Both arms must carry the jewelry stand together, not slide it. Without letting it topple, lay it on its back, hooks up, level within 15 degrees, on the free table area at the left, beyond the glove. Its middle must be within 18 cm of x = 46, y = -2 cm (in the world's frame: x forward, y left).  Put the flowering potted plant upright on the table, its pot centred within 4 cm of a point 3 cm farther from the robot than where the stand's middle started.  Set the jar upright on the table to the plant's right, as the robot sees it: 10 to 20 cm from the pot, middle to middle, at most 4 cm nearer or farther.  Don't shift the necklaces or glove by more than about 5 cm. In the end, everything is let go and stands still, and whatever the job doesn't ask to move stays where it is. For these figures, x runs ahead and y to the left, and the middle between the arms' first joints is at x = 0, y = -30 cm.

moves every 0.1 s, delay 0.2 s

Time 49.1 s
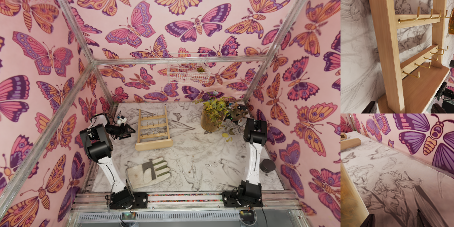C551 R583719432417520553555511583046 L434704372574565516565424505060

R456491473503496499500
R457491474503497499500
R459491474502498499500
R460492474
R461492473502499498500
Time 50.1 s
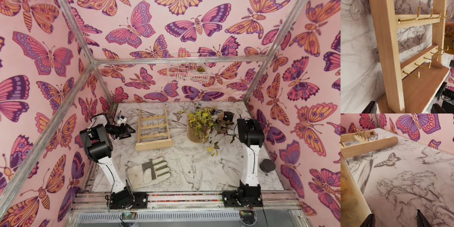C551 R553718409413521544547511588046 L434704372574565516565424505060

R483494486
R483494485
R482494486
R483494488502500498500
R486494490
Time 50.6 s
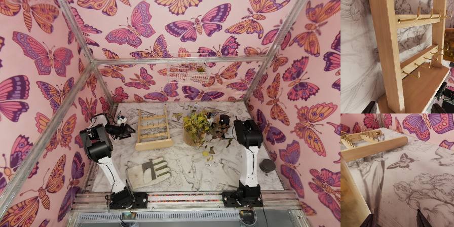C551 R546718403413521544547510588046 L434704372574565516565424505060

R488495490
R489496489
R488497489
R488497489
R490497490
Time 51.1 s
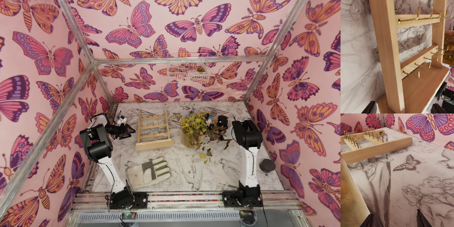C551 R543717401413521544547509588046 L434704372574565516565424505060

R492497492
R494497494
R495497495
R495497495
R495497495
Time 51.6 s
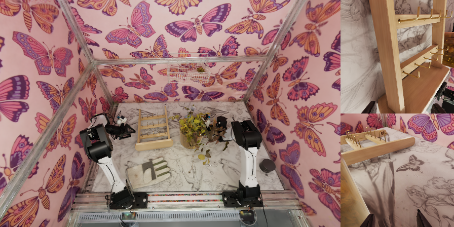C551 R541717400413521544547509588046 L434704372574565516565424505060

R495497495
R495497495
R495497495
R497498497
R499499499
R500500499
hold
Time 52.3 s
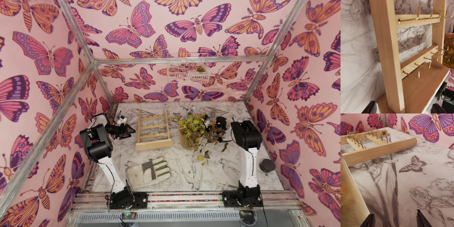C551 R540716398413522544547508588046 L434704372574565516565424505060

R508497501499501500500
R516495503
R529492499495504498507
R540491493492505497507
R546493490490507496500
R544498482488507495528
R539505473485507494528
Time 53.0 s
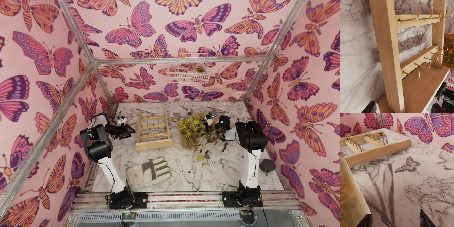C551 R547711398415523548551509586052 L434704372574565516565424505060

R537510465483507494515
R528511474486506495500
R530512475487508494511
R533513473486509494511
R539513467484511493506
